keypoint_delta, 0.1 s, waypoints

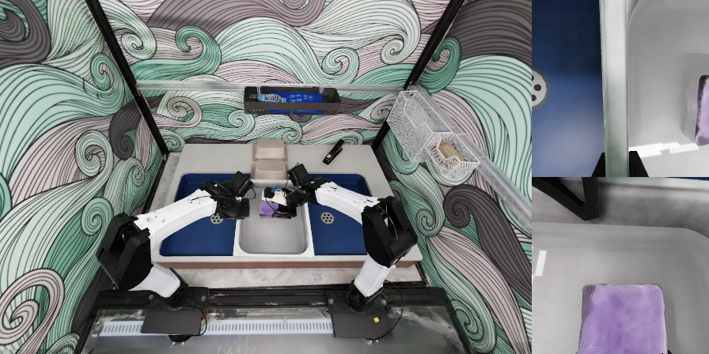R 48 741 443, -63 77 8, 2 -8 100, 53. L -82 721 413, 16 93 33, 99 -16 0, 13. Camera 857, 2 77 63, 100 -2 0

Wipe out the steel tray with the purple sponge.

R504512556509503531506512451 L500500502483506492509501492
